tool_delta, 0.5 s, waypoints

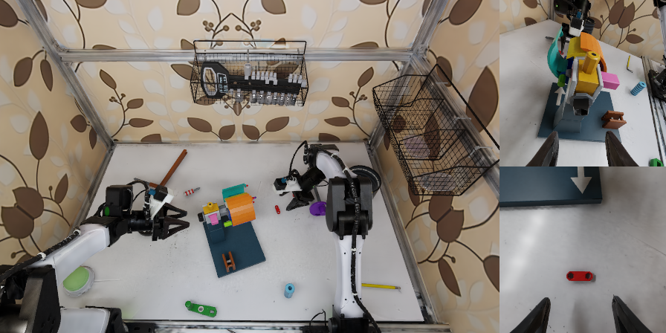R 113 852 530, -59 79 -16, -28 -2 96, 59. L -207 734 397, 91 35 22, 32 -26 -91, 42. Camera 901, -1 78 63, 100 2 0

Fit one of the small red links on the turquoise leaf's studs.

R498500535500500500499 L502497534501501500501
